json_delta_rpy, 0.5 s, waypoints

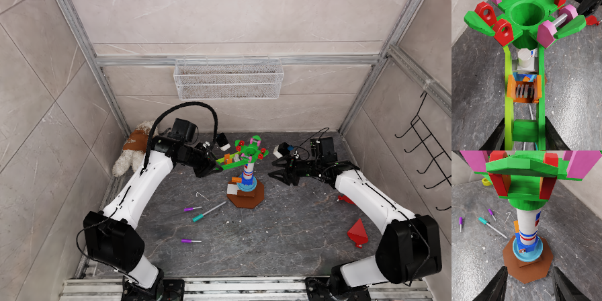R 350 -113 223, 33 80 -50, 92 -38 1, 49. L 340 92 264, 24 -66 -71, -94 -35 1, 35. Camera -122 67 897, 64 -1 -77, -1 -100 0

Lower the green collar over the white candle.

{"right": {"position": {"x": 0.0, "y": 0.0, "z": -0.1}, "grip": 0.53}, "left": {"position": {"x": 1.7, "y": -0.8, "z": -47.3}, "rotation": {"roll": -0.2, "pitch": -0.9, "yaw": 0.1}, "grip": 0.24}}
